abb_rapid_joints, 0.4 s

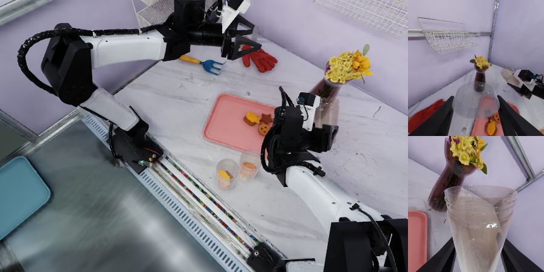R joints 46 88 44 12 59 -12, 358 -141 171, 92 -29 -27, -6 -78 62, 64. L joints -7 74 50 17 40 4, 379 142 303, 67 -74 -10, -74 -67 1, 67. Camera -89 -114 716, 33 33 -88, 68 -73 -2
T_ROB_R: MoveAbsJ [45.7,88.3,44.2,12.4,59.2,-11.9], vmax, fine, tool0;
T_ROB_R: g_MoveTo 64.2;
T_ROB_L: MoveAbsJ [-7.4,74.3,50.0,16.8,39.9,3.6], vmax, fine, tool0;
T_ROB_L: g_MoveTo 66.7;

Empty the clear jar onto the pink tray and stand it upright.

T_ROB_R: MoveAbsJ [33.6,81.2,32.9,29.8,42.4,-16.2], vmax, fine, tool0;
T_ROB_R: g_MoveTo 49.6;
T_ROB_L: g_MoveTo 50.4;
